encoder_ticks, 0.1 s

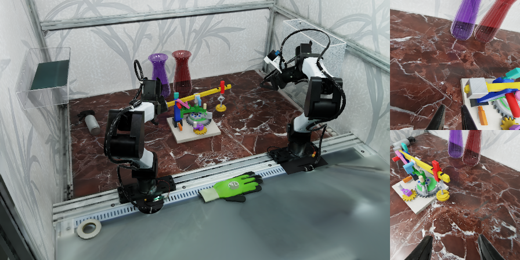R joints -24 49 46 -52 -52 -49, 235 -267 221, 64 58 -50, 67 -74 0, 52. L joints -24 51 28 -7 -9 -21, 294 199 160, 84 -21 -50, -10 -97 24, 20. Camera -805 397 861, 76 -26 -60, -32 -95 0
1775,2610,2572,1461,1456,1490,52,1776,2629,2364,1969,1945,1807,20

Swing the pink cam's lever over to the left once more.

1775,2610,2572,1461,1456,1490,52,1882,2568,2416,1873,2177,2019,19
